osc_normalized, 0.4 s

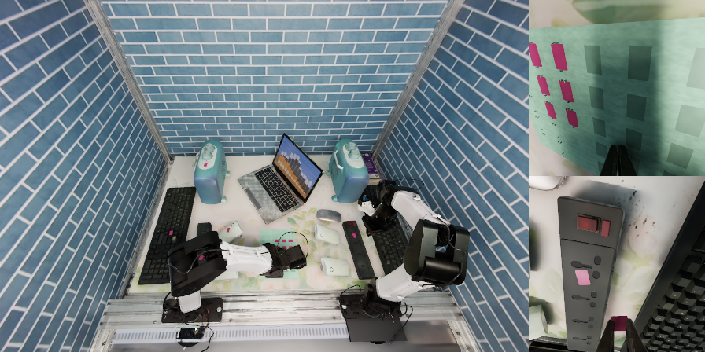R 242 -365 80, -7 2 -100, 22 -98 -4, 11. L 167 20 15, 43 -4 -90, -90 1 -43, 0. Camera -129 64 884, 64 -1 -77, -2 -100 0

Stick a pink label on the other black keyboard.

[0.084, -0.308, -0.086, 0.003, 0.003, -0.290, 1.00, 0.000, 0.000, 0.000, 0.000, 0.000, 0.000, 1.00]
